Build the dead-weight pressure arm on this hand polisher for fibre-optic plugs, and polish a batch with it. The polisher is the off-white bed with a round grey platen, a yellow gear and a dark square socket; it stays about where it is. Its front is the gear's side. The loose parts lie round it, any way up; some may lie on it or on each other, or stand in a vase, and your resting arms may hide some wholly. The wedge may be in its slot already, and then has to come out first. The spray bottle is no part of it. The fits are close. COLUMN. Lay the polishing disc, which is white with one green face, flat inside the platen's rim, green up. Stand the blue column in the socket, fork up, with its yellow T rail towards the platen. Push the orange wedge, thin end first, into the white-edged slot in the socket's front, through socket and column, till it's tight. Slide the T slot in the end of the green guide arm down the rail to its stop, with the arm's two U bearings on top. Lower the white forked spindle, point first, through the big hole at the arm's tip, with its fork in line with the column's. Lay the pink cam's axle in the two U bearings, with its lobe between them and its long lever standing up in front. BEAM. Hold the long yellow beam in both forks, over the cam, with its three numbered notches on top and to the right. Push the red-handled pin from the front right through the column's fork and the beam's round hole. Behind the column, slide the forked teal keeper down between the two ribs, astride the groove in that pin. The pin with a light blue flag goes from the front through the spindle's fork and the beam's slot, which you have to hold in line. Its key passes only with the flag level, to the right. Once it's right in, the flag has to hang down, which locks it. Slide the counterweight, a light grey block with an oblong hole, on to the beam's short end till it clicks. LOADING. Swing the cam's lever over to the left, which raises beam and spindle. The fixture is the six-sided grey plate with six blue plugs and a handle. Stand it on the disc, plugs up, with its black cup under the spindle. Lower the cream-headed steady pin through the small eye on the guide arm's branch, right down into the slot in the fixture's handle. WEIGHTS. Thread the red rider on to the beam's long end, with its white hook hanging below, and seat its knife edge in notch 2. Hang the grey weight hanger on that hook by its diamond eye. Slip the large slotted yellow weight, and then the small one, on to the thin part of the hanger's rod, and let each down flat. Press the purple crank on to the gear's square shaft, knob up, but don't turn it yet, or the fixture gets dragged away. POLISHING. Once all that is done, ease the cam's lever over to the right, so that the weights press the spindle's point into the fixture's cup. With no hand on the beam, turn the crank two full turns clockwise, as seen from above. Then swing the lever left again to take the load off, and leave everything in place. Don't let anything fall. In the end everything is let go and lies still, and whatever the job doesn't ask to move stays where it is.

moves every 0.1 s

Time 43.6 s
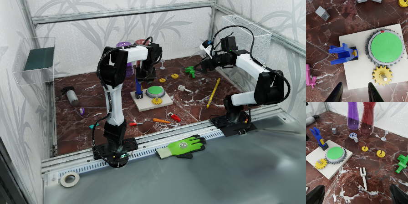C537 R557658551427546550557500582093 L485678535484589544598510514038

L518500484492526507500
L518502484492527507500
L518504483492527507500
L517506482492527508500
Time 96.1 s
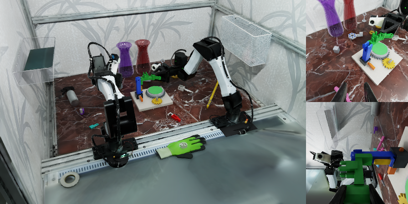C537 R494680556413500451501600499032 L456660516527547584595501469026

R501504496500496499490
R502503495500497499490
R502502495
R502502495
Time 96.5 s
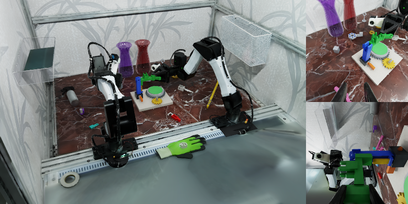C537 R494681556413501450502600499032 L456660516527547584595501469026

R501501496
R501500497
R501499498
R501499499
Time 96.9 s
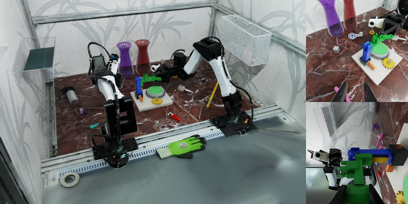C537 R494682555414501449502600499032 L456660516527547584595501469026

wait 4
R500499500
R500500500
R500501500
R500502500
R500504500
R500505500
R500506500
R500507500
R500508500
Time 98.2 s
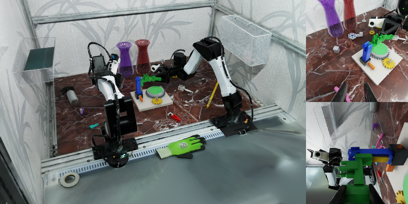C537 R495682555414501448502600500032 L456660516527547584595501469026

R500509500
R500509500
R500508500
R500507500
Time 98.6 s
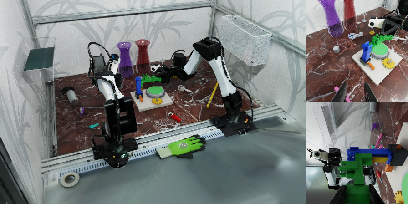C537 R495682555414501448501600500032 L456660516527547584595501469026

R500507500
R500506500
R500504500
hold
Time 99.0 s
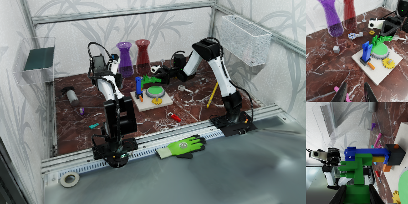C537 R495684555415501448501600500032 L456660516527547584595501469026

hold
hold
R500503500
R500506501
R500509500
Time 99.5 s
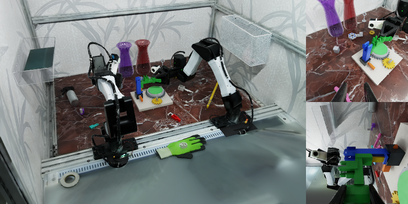C537 R495685555415501448501600500032 L456660516527547584595501469026

R500511500
R500510501
R500510501
R500506501
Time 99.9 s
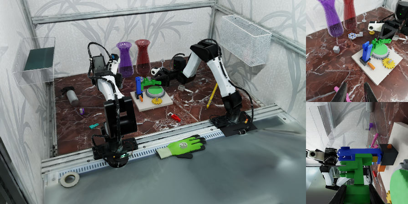C537 R495688555414501448502600500032 L456660516527547584595501469026

R500506501
R500506501
R500505501
R500505501
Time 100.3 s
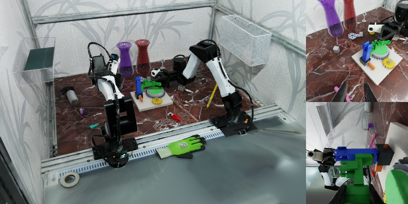C537 R495690554414501448501600500032 L456660516527547584595501469026

R500503501
R500503501
R499504501
R499503501
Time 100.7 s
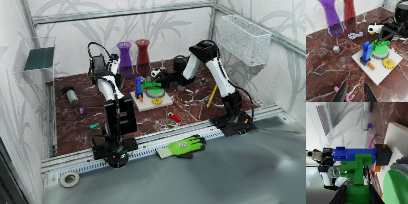C537 R495691554414501448501600500032 L456660516527547584595501469026

R500502502
hold
hold
R499501502
R499501501
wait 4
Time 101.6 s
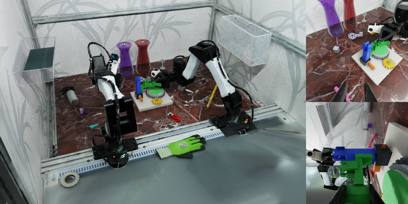C537 R495691555415501448501600500032 L456660516527547584595501469026

hold
hold
R500501501499500500514
R500501501499500500510
R500501500499500500509
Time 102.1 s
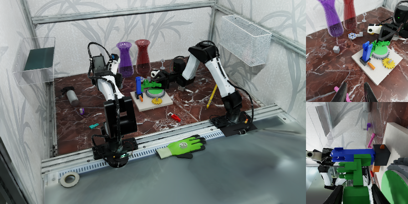C537 R494692555415501448502600499042 L456660516527547584595501469026

hold
R501497500
R501497500
R506497503502501501500
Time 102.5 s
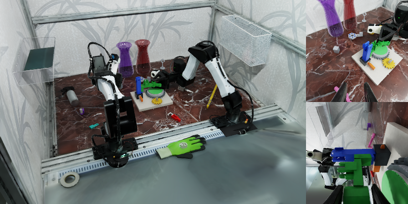C537 R494692555415501448501600499042 L456660516527547584595501469026

R511497506
R518497510
R523498513
R528497516
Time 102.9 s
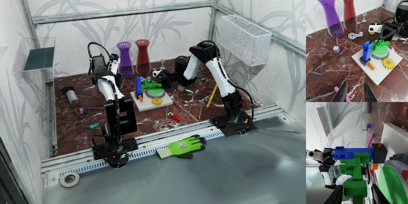C537 R498692558414501449501600499042 L456660516527547584595501469026

R529496514
R514496516503502500500
R499497519504505500500
R489497521506508499500
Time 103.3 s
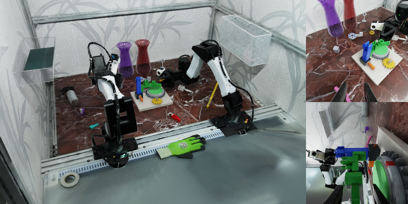C537 R502693563413502451502600500042 L456660516527547584595501469026

R485493524508510499500
R486493525509511498500
R487495525509511497500
R489498523509510495500
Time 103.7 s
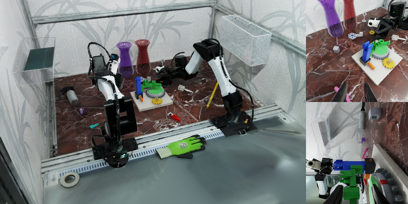C537 R498694570408507461504600506042 L456660516527547584595501469026

R490499521509510494500
R491498519510509493500
R492497518511508492500
R494497516512507491500
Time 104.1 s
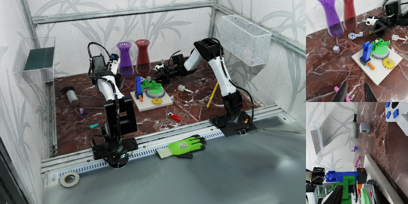C537 R495696576406516469513598513042 L456660516527547584595501469026

R496497514513506491500
R499498511513505490500
R501498510513503489500
R503498508513502488500
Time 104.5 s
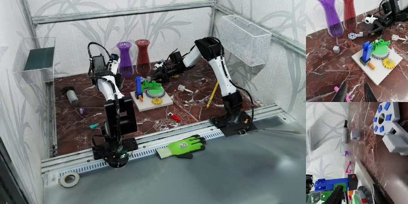C537 R494699580407529476523595522042 L456660516527547584595501469026

R504497506513501488500
R506496503513500487500
R508496501512499487500
R510496500512498486500
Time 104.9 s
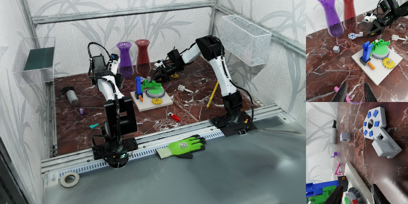C537 R495701582412542480535588531042 L456660516527547584595501469026

R512496499512497485500
R515496497513495483500
R517495495513494482500
R520494492512492482500
